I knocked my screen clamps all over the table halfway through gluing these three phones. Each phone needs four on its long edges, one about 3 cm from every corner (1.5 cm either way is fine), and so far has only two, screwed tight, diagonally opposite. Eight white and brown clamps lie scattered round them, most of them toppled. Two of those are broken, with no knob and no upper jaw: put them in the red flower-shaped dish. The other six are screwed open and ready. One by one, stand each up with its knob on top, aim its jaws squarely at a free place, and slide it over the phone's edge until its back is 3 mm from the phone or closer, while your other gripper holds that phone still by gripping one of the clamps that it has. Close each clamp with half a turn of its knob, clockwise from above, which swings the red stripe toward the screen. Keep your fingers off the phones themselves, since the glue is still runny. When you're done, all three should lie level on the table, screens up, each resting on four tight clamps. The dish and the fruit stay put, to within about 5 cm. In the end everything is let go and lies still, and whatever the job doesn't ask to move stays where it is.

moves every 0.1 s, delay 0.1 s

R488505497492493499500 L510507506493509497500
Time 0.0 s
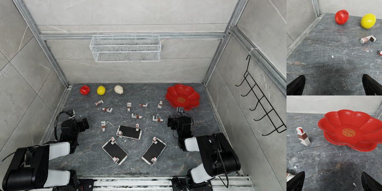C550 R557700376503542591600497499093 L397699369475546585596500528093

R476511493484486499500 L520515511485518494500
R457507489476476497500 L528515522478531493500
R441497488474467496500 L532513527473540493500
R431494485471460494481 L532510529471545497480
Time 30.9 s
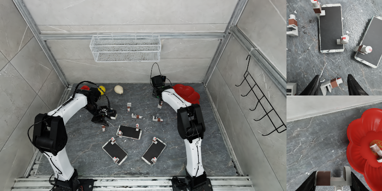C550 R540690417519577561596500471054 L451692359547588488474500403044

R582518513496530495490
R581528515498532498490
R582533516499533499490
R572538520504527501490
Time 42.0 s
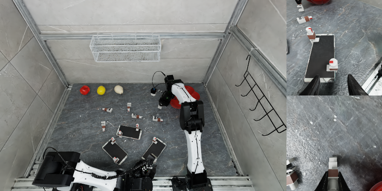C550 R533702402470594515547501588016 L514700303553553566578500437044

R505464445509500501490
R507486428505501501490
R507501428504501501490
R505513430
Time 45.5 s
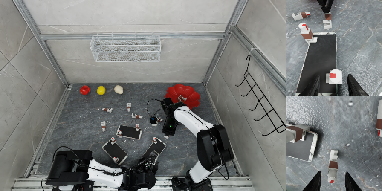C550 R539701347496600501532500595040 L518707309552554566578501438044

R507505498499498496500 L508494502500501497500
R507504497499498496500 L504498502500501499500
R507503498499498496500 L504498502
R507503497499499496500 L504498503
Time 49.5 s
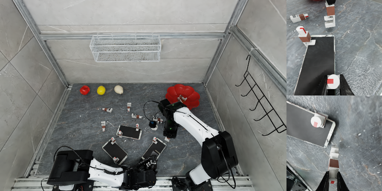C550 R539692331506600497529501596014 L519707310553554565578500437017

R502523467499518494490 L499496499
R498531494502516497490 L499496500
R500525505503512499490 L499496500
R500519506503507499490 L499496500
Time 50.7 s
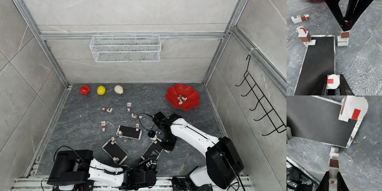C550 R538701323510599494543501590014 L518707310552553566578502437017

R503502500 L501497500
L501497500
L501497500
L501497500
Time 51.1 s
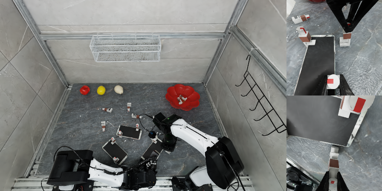C550 R539701323511599494544500590014 L518706310552553567578502437017

L501497500
hold
hold
hold
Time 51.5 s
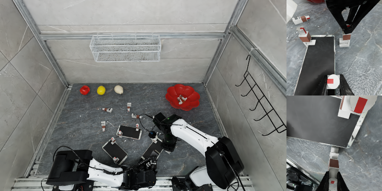C550 R539701323511599494544500590014 L518706310553553567578502437017

hold
R496499501501500503490
R491500502501501505490
R488501504501501506490
R487501505501501507490
R486501506501500507490
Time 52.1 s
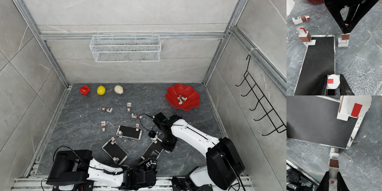C550 R538701324509600496544500590014 L518706310553553567578502437017

R486501506501500507490
R486501506502500507490
R486501506502500507490
R487500506502500507490
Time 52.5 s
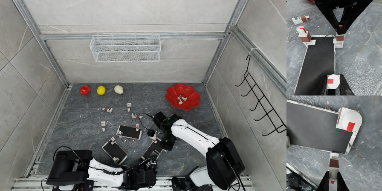C550 R535702326504600498545500589014 L518706310553553567578502437017

R487500505501500507490
R489500504501500505490
R492500502500500504490
R495500503500500502490
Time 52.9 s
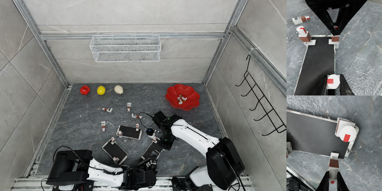C550 R533702327501600499545500589014 L519706310553553567578501437017

R497500503501499501490
R497500503
R497500503
R497500502
R497500502
R497500502
R498500501
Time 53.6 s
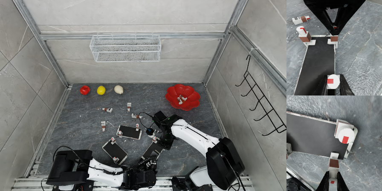C550 R533702327500600500545500589014 L519706310553553567578501437017

R498500501
hold
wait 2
R498500501499515502490
R496500501499530503490
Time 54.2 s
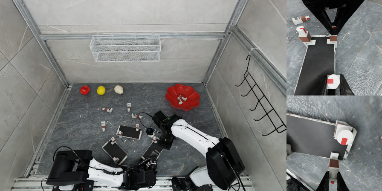C550 R533702328500600501546500589014 L519706310553553567578501437017

R496500500498550503490
R497500499498563503490
R497500500498572503490
R497500500497577503490
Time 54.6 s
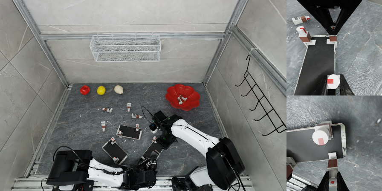C550 R533702328499600500583500556014 L519706310553553567578501437017

R497500500497579503490
R497500500497580503490
R497500501498581503490
R497500501497581502490
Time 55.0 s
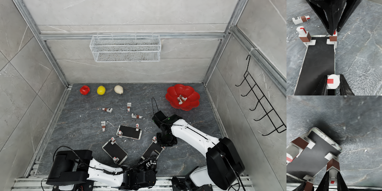C550 R532702328499600500599501486014 L518706310553553567578502437017

R498500501498570502490
R498500500498559502490
R499500501499540501490
R499500501499525501490
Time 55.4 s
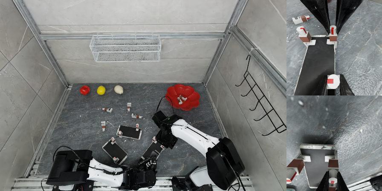C550 R532702328498600500575501433014 L518706310553553567578501437017

R499500501500514500519
R499500501500508500519
R499500501500505500516
R500500501500504500500
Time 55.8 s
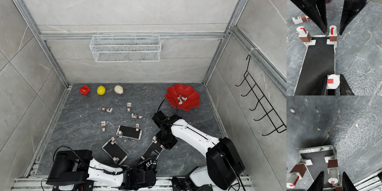C550 R532702328498600500567502426031 L518706310553553567578501437017

hold
hold
R500499501501477499500
R501499500501454499500
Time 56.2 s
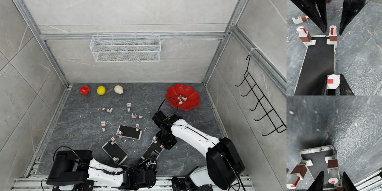C550 R532702328498600500567502426031 L518706310553553567578501437017

R501499500502435498500
R502500500501425498500
R502500500501420497500
R502500500501418497500
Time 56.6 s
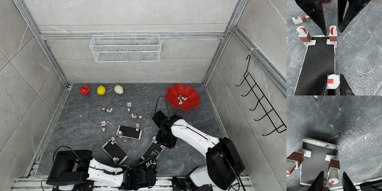C550 R532702328498600500598502479031 L518706310553553567578501437017

R502499500502417497500
R502498500502416497500
R502498500503415497500
R502498500503415498500
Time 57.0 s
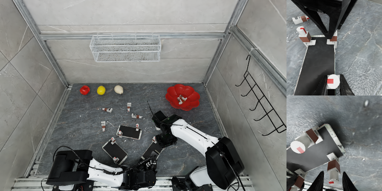C550 R532702328498600500585502553031 L518706310553553567578501437017

R502498500502437498500
R502498500501460499500
R502498500501478499500
R502498500501488499500
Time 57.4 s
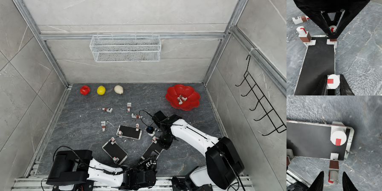C550 R532702328499600500550501586031 L518706310553553567578501437017

R501498500501493499500
R501498500501495499500
R501498499500497500500
R501498499
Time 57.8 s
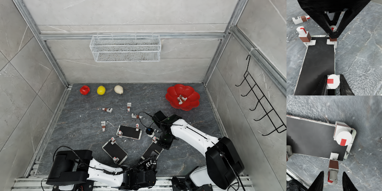C550 R532702328499600500545500589031 L518706310553553567578501437017

R501498499
R500498499
R500498500
R500498500
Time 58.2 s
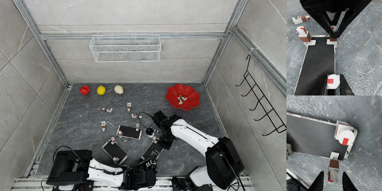C550 R533702327500600500544500590031 L518706310553553567578501437017

R500498501
R500498501
hold
hold
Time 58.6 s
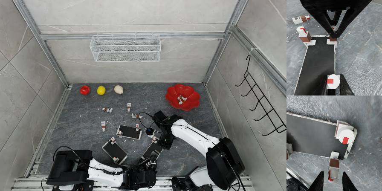C550 R533701328499600500544500590031 L518706310553553567578501437017

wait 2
R499500500500500500469
R499500500500500500469
R500500500500500500486
R500500500500500500487
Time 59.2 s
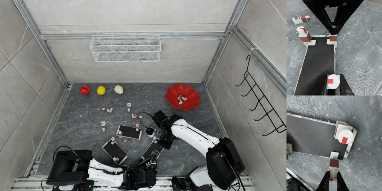C550 R533701328499600500544500590014 L518706310553553567578501437017

R499500500500500500487
hold
R498500500500513501490
R497500501500526502490
R497500500499543502490
R498500500499554502490
R498500500499562503490
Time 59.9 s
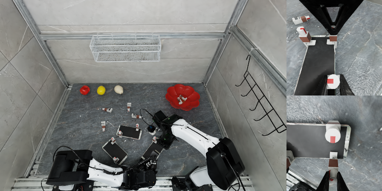C550 R533701328499600500570501572014 L518706310553553567578501437017

R498500501499566503490
R498500501498567503490
R497501501498568503490
R497501501499559502490
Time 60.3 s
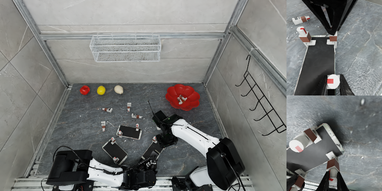C550 R533701327499600500598501518014 L519705310553553567578501437017

R497501501499550502490
R498501501500533502490
R498501502500520501490
R498501502500511501490
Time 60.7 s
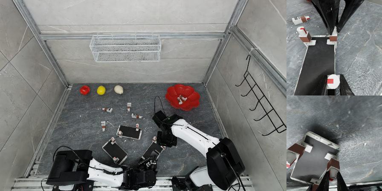C550 R533701327499600500598501480014 L519705310553552567578501437018

R498501502501507501490
R498501502501505501490
R497501502501503501490
R498501502
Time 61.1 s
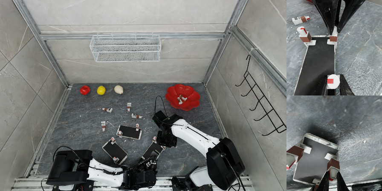C550 R533701327499600499597501475014 L519705310553552567578501437018

R498501502
R498501503
R498501502
R498501502
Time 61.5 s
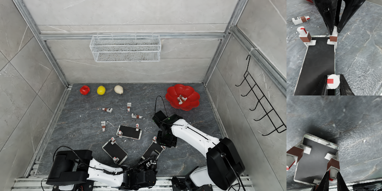C550 R533701327499600499597501474014 L519705310553552567578501437017

R498501502
R498501502
R498501502
R498501502
R499501502
hold
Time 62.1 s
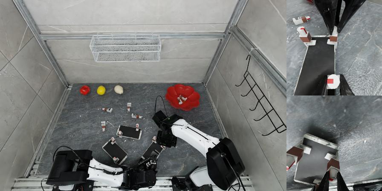C550 R532701328498600500597502474014 L518705310553552567578501438017

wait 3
R500502500499500499490 L500506499500500501490
R501504500 L499512499500500503490
R501505500 L499512499
R501505500 L499511499
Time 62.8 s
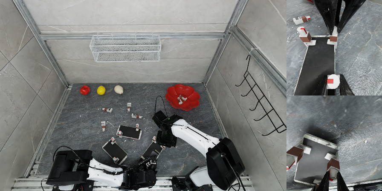C550 R532702328498600500597502474014 L518706310552553567578502438017

R501504500 L500507499500500502490
R501503500 L500503499500500500490
R501502499498500498527 L500502499500500501524
R501501498498500498527 L500501500500500501524
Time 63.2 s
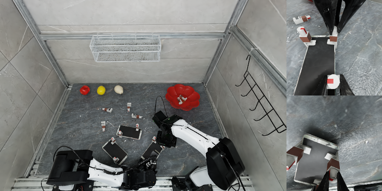C550 R532702328498600500596502474018 L518706310552553567578502438020

R503491497499500499522 L495496498500500502520
R506479492499500499500 L488493496501500504500
R504471499502499502500 L479491490501500506500
R501465506505497505500 L472495485501500509500
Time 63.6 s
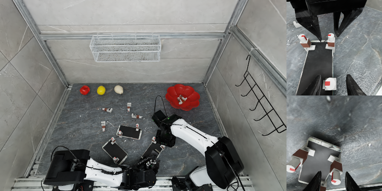C550 R530700330495600504596505474039 L519699309556549567578498437039

R499473527516483511500 L471503484499499509500
R498484545526469516500 L473511487497499507500
R499492550531455517500 L479520494497498507500
R497496548533446516500 L484525499498497507500
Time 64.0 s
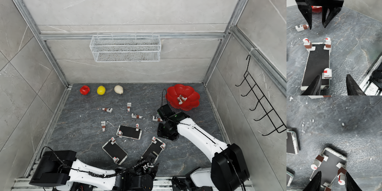C550 R532695343479595523597523491039 L516694304558549565576496435040

R493498544533441515500 L487525501499497507500
R491499541533438516500 L487525501499498508500
R492500540533438515500 L487525501500498508500
R492498538533439516500 L487525501500499509500
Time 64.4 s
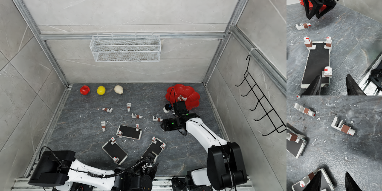C550 R535698358453583530584532543039 L516694304558549565577494436040

R492494534532441518500 L487525501500499509500
R492490532532443520500 L487525501500499509500
R493495529533446516500 L488523501500499508500
R493502523532450512500 L491518501500499507500
